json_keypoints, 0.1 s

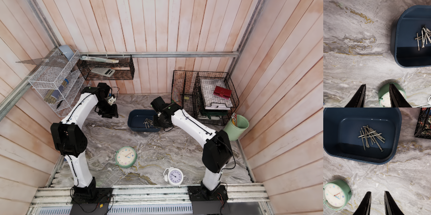R 332 -53 167, 31 22 -92, 8 -97 -21, 19. L 405 231 162, 11 -17 -98, -5 -98 17, 35. Camera -119 -63 882, 63 -1 -77, -2 -100 -1
{"right": {"points": [295.0, -79.8, 278.2, 330.5, -34.0, 171.4, 333.5, -72.0, 163.2]}, "left": {"points": [392.1, 251.6, 279.2, 403.8, 204.2, 166.3, 406.4, 257.9, 157.2]}}

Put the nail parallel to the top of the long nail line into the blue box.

{"right": {"points": [295.8, -78.5, 276.9, 330.8, -32.4, 169.9, 333.9, -71.2, 161.6]}, "left": {"points": [392.8, 251.6, 277.7, 404.8, 204.0, 164.8, 407.4, 258.3, 155.7]}}
